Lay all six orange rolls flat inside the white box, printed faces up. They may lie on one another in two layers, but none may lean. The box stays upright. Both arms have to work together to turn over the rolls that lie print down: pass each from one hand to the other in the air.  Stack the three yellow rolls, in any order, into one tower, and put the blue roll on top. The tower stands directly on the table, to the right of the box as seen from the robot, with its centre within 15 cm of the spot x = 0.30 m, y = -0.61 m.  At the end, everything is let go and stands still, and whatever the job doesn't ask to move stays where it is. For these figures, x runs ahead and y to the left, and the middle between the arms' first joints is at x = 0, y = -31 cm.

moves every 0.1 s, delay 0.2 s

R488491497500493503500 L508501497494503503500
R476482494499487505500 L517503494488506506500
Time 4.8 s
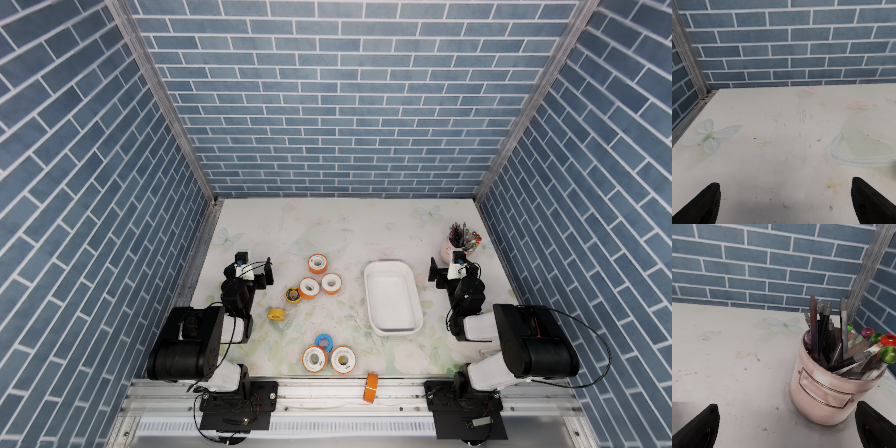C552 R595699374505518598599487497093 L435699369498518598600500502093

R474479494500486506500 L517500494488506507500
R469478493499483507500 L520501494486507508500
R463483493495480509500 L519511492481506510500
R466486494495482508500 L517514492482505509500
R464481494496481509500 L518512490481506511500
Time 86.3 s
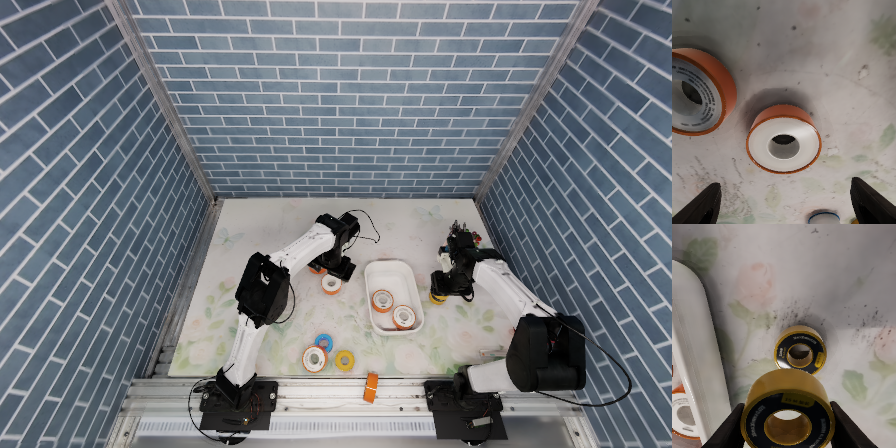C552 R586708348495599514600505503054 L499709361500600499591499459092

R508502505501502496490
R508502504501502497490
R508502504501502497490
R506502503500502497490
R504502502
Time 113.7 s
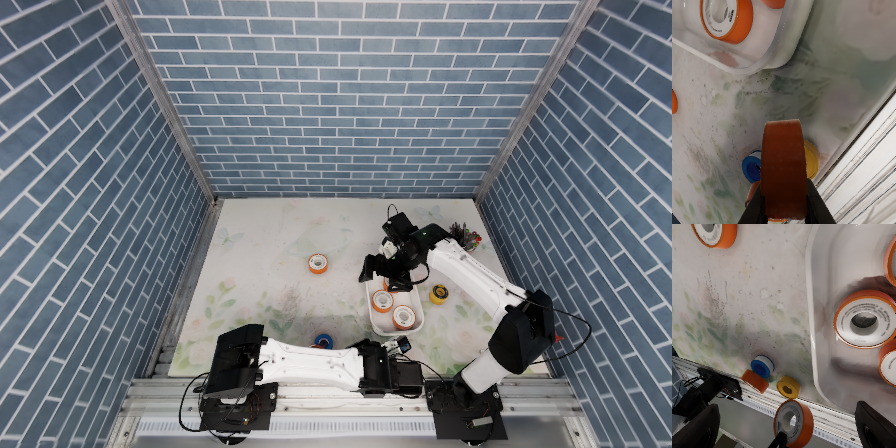C552 R530686341453588492588547494092 L521700299500587548541544420026

R480476475486486520500 L501475524519521510490
R485480482490490516500 L501475524519520511490
R490484488493494512500 L501475525519519511490
R493487492495497509500 L500476525520518512490
R495489494496498507500 L500475525520518513490
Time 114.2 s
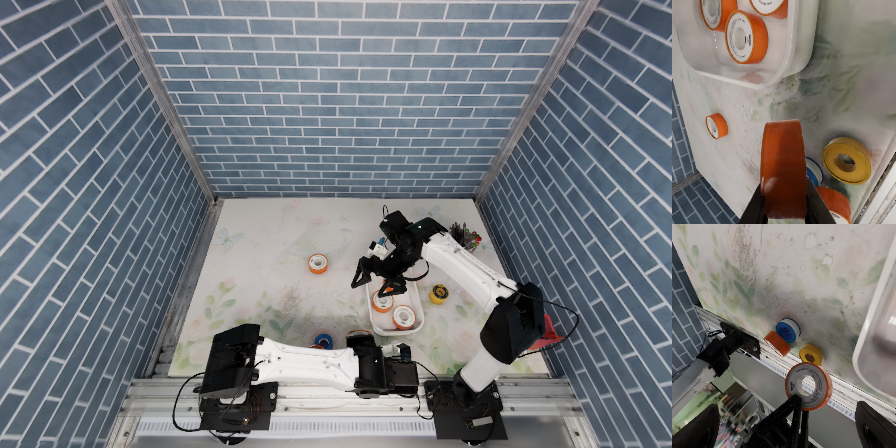C552 R523681333441576472579561500092 L519697305500579562509562422026

R495490496497499506500 L500474525520517514490
R495490497497499506500 L500473525519516514490
R496491498498500505500 L500473525519515515490
R497494498498500504500 L500473524519514515490
R499497499 L500473523519514516490
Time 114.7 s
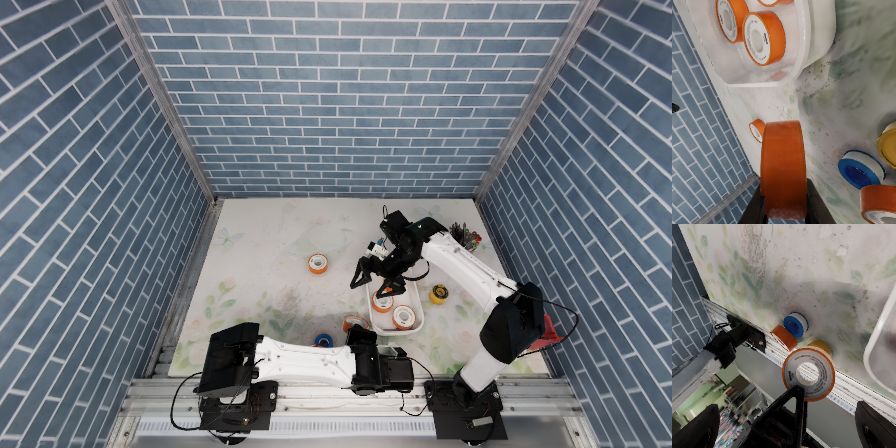C552 R522679332439573470576565500092 L517694313499567574478572434026

R500499499 L499473522519513515490
L500475517515509510490
L501475516514507508490
L503476514513506507490
L501477514513505507490
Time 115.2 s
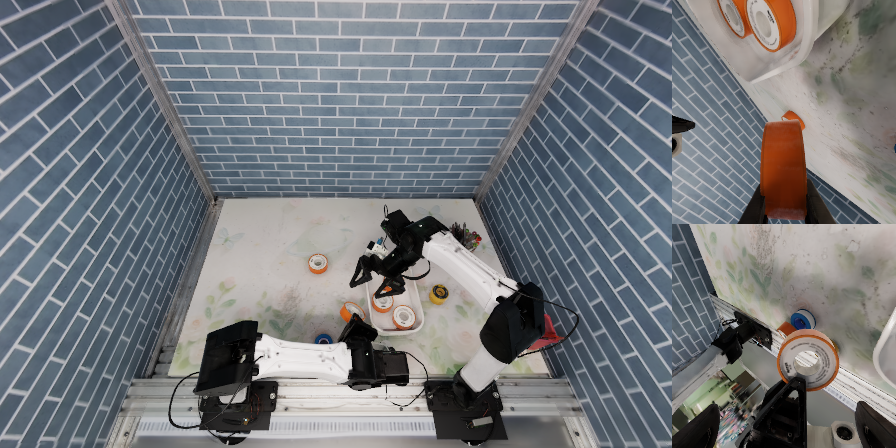C552 R522678332436570468574567499092 L515692319497556583452572450026

L501478512512505506490
L500478512512504506490
L500478512511504506490
L500478511511503504490
L501480509509502501490
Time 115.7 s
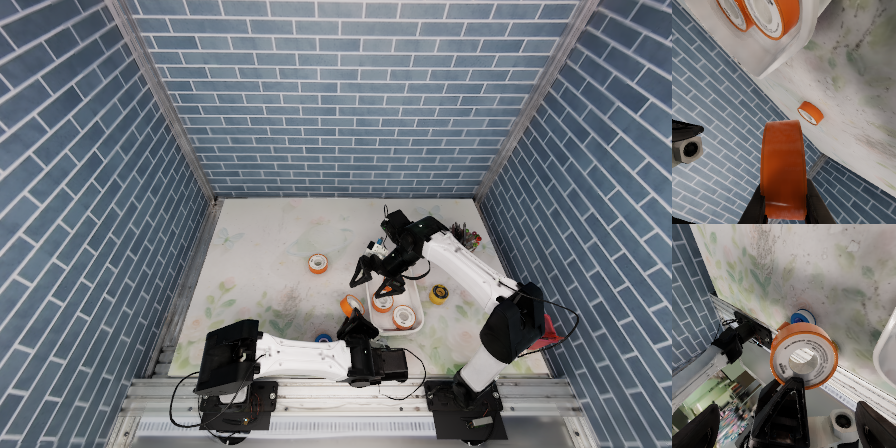C552 R522678332436570468574567499092 L515690322496548588437567461026

L502481506507501498490
L502481504506500496490
L502482504506499495490
L501482503506499494490
L502484503505499494490
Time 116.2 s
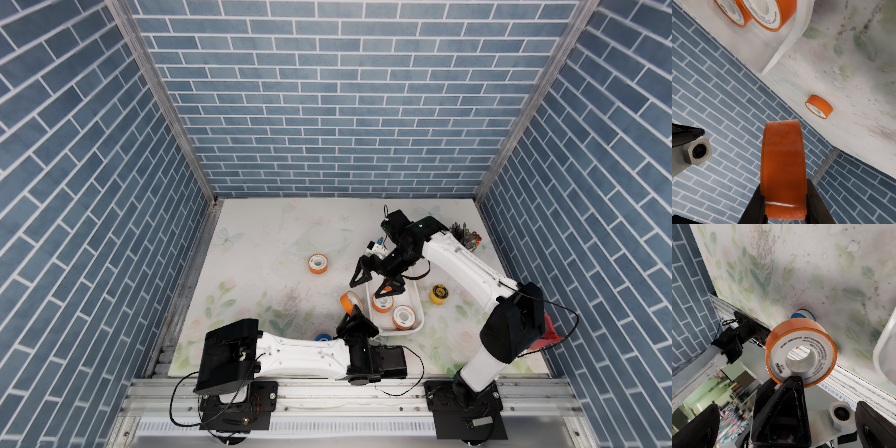C552 R522678332436570468574567499092 L515689324496544590431564465026

L502489502503499496490
L501495501
hold
hold
hold
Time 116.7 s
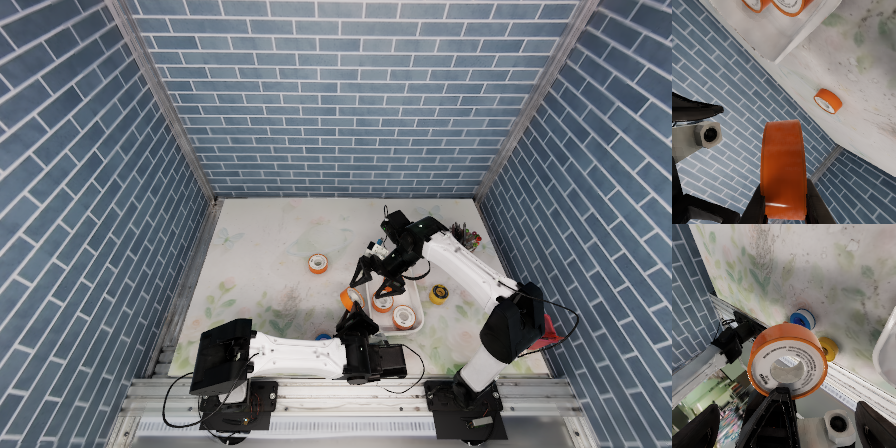C552 R522678332436570468574567499092 L515684325497540592434568468026

hold
hold
hold
hold
L500502500
L500502500
